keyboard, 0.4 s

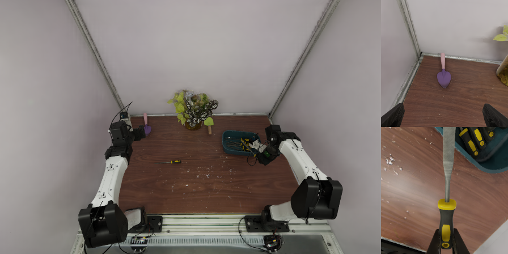R 371 760 398, 0 99 10, 86 -5 51, 14. L -318 622 525, -13 44 89, 99 0 15, 93. Camera 897, -1 76 65, 100 2 0

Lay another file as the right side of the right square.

R> a9 f12 s53 e11 j1 x14
